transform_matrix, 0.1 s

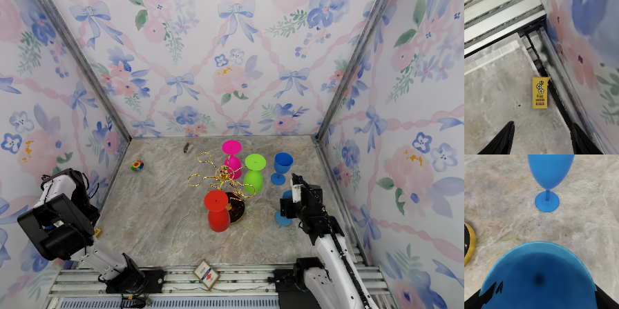R 250 -288 148, 67 6 -74, 8 -100 -1, 80. L 187 532 103, -29 23 -93, 47 88 7, 60. Camera -107 -59 879, 64 1 -77, -1 -100 -1
right matrix: 0.734 0.083 0.675 0.250 0.055 -0.997 0.063 -0.288 0.677 -0.009 -0.736 0.148; gripper: 0.080
left matrix: -0.832 0.474 -0.288 0.187 0.420 0.878 0.232 0.532 0.363 0.072 -0.929 0.103; gripper: 0.060

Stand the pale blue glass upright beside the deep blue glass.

right matrix: 0.714 0.073 0.696 0.254 0.047 -0.997 0.056 -0.289 0.698 -0.007 -0.716 0.145; gripper: 0.068
left matrix: -0.793 0.454 -0.406 0.167 0.409 0.891 0.197 0.533 0.451 -0.010 -0.892 0.080
